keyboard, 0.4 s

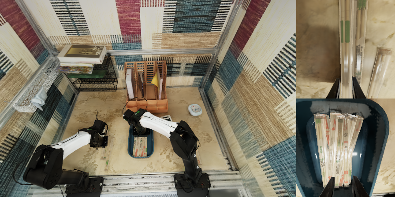R -45 817 363, 5 100 7, 100 -5 2, 30. L -314 897 335, 0 99 16, 100 0 4, 19. Camera 915, -1 77 63, 100 1 0

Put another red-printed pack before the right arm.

R> d12 f17 s30 i2 q1 x13 L> r27 s1 j1 x1
